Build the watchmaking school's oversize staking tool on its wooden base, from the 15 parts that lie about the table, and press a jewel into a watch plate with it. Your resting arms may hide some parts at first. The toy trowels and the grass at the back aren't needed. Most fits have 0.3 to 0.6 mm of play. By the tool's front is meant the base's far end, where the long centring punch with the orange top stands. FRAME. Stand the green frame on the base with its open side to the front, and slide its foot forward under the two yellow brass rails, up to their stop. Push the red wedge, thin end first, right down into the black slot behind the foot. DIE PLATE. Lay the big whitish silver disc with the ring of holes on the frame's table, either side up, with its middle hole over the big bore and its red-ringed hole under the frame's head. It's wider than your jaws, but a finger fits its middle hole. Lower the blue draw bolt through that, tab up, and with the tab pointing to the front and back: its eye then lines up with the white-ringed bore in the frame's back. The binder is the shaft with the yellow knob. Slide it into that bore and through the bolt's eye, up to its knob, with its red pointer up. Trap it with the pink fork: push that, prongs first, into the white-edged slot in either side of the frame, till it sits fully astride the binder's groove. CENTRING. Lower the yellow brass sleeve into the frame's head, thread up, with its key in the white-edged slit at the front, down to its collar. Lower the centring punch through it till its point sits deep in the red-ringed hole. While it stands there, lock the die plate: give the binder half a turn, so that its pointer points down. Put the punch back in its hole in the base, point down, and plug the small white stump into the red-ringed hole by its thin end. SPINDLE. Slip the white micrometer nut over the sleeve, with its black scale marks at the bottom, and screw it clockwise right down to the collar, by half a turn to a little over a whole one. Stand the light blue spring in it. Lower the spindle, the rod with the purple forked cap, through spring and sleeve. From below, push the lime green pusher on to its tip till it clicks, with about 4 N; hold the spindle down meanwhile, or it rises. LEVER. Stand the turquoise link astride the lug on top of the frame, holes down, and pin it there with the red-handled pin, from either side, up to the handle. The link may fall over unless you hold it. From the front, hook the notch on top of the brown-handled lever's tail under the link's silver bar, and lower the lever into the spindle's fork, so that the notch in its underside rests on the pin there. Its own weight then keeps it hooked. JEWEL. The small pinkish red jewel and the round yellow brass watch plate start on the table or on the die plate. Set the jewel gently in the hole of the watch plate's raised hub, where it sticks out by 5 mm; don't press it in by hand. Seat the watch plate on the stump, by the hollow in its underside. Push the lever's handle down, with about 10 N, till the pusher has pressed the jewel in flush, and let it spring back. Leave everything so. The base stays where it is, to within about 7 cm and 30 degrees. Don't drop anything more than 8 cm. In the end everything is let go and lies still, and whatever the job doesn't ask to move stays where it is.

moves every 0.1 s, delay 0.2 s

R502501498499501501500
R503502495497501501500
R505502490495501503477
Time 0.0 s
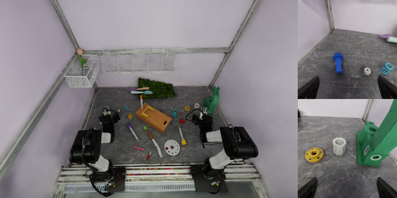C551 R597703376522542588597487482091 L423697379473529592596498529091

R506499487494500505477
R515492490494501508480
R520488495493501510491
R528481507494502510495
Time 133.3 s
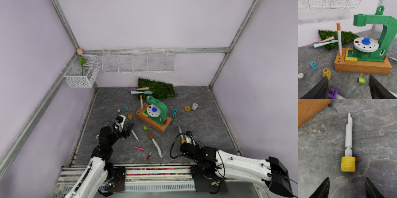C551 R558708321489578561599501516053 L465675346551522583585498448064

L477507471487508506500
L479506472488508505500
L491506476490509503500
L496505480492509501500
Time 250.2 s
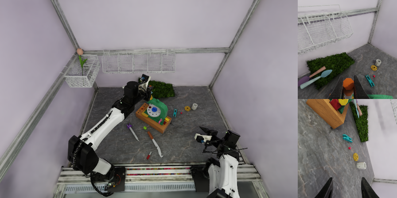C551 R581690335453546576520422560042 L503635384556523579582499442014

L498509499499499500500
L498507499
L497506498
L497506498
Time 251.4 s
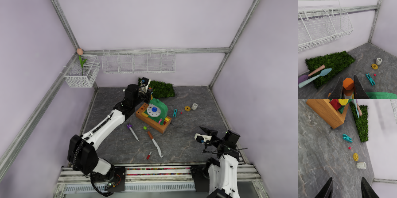C551 R581690335453546576520422560042 L503640384557523579582499442014

L497507498
L497507499
L498506499
L498505499
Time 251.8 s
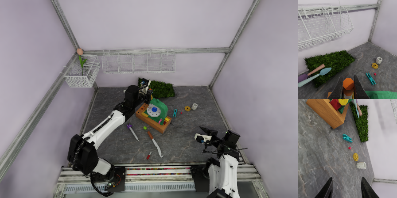C551 R581690335453546576520422560042 L503642384557523579581499442014

L498504498
L498503499
L498503499
L498503499
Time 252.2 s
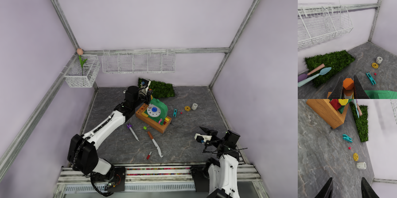C551 R581690335453546576520422560042 L503642384557523579581499442014

L498503499
L498503499
L498503499
L498503500
L498503500
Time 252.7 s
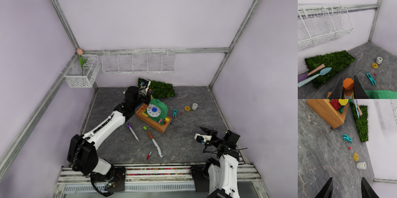C551 R581690335453546576520422560042 L503642384557522579581499442014

L498503500
L498503500
L499503499
L499503499
L499503499
L499503500
L499503500
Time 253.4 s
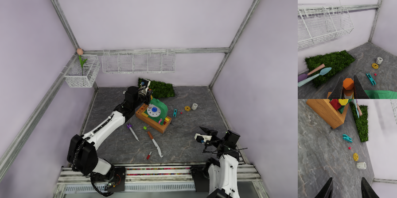C551 R581690335453546576520422560042 L503642384556522580582499443014

L499502500
L500503500
L500502499
L500502499
L500502500
L500502500
L500500500500500500500
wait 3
L500500500500500500526
L500500500500500500526
L501496501502500499513
L501488502504500498500
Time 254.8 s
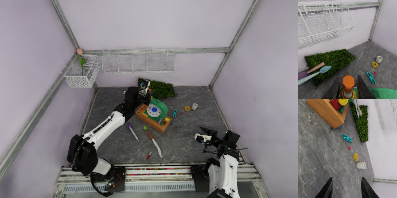C551 R581690335453546576520422560042 L503645383556527579582498443039

L501487503505500498500
L501487503505500498500
L501487503505500498500
L501489502504500498500
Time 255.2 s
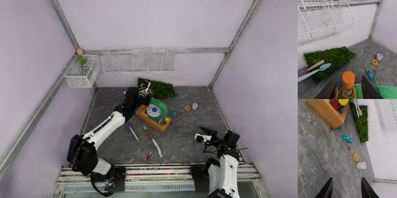C551 R581690335453546576520422560042 L503645383556526579582498443039

L501492502503500499500
L501494501
L501496500
L500497500
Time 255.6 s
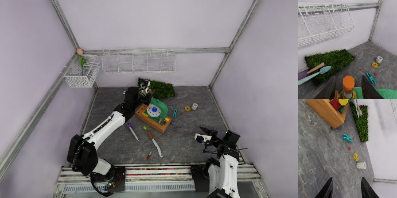C551 R581690335453546576520422560042 L503643384556523580582498443039

L500498501
L500498501
L500498500
L500498500
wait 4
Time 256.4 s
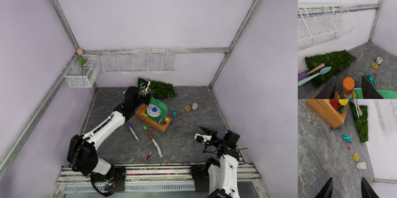C551 R581690335453546576520422560042 L503642384556523580582498443039

hold
R498500502498501503500
R496499504495502506500
R491499508491503511500
R488499511488505515500
R485497513486505518500
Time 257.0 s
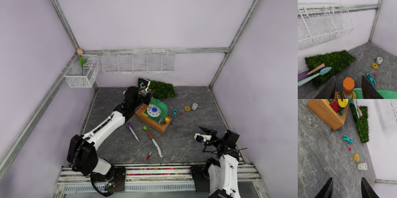C551 R578690335450546573524426563042 L503642384556522580582498443039

R484494515486506520500
R483492516485506520500
R483490517485506520500
R483488517486506520500
